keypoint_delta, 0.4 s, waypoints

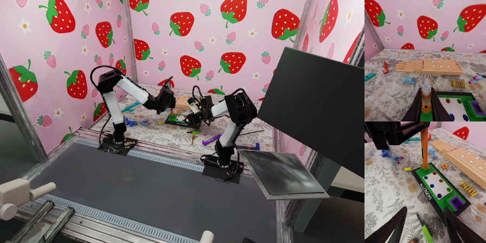R 50 774 1132, -55 57 61, 74 0 68, 71. L -70 703 1246, 24 25 94, 97 -2 -24, 17. Camera 872, 0 58 82, 100 0 0

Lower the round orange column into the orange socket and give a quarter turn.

R500500500503501503497501497 L504500501478504505511503496
